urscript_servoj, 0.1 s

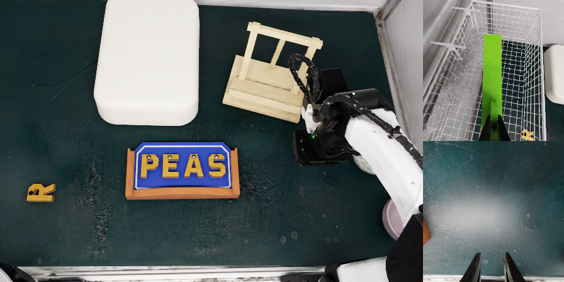R joints 9 90 66 -66 0 8, 264 -263 106, 0 0 -100, 1 -100 0, 26. L joints 46 90 123 -82 26 26, 290 499 413, 74 13 -66, 17 -99 -1, 7. Camera -5 5 860, 38 -7 -92, -3 -100 7
servoj([0.1573, 1.5634, 1.1433, -1.1528, -0.0061, 0.1422]) # right
rq_move(184) # right
servoj([0.7989, 1.5709, 2.1548, -1.4226, 0.4578, 0.4589]) # left
rq_move(237) # left

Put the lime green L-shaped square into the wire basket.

rq_move(186) # right
servoj([0.7905, 1.6061, 2.1570, -1.4538, 0.4186, 0.4835]) # left
rq_move(255) # left
